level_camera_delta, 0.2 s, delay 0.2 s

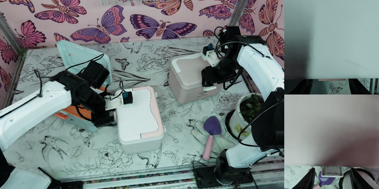R 270 625 477, -9 97 22, 95 1 32, 57. L -106 647 337, 39 92 5, 16 -2 -99, 60. Camera 782, 0 83 56, 100 0 0

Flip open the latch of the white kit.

R502515498496502498499 L498508500500499503501
